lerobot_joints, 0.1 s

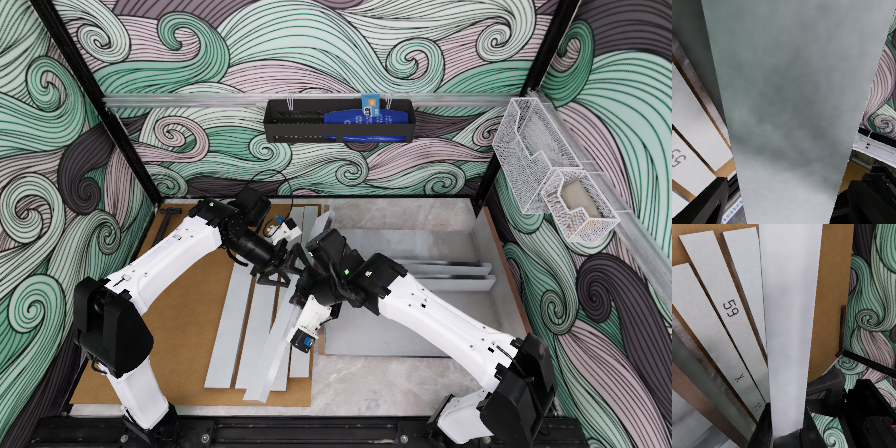R joints 47 83 76 -45 -18 -111, 217 13 237, 17 64 -75, 19 72 66, 15. L joints -28 104 96 -68 47 -18, 280 17 228, -20 -73 -66, -18 -64 75, 87. Camera -127 -75 895, 65 1 -76, 0 -100 -1
{"right_j1.pos": 47.4, "right_j2.pos": 82.9, "right_j3.pos": 75.6, "right_j4.pos": -45.1, "right_j5.pos": -18.1, "right_j6.pos": -111.0, "right_grip.pos": 16, "left_j1.pos": -27.8, "left_j2.pos": 104.5, "left_j3.pos": 96.2, "left_j4.pos": -68.3, "left_j5.pos": 47.0, "left_j6.pos": -18.2, "left_grip.pos": 93}

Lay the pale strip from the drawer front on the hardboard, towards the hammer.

{"right_j1.pos": 47.4, "right_j2.pos": 82.8, "right_j3.pos": 75.6, "right_j4.pos": -45.2, "right_j5.pos": -18.1, "right_j6.pos": -111.1, "right_grip.pos": 0, "left_j1.pos": -27.8, "left_j2.pos": 104.3, "left_j3.pos": 96.0, "left_j4.pos": -67.4, "left_j5.pos": 46.7, "left_j6.pos": -18.7, "left_grip.pos": 50}
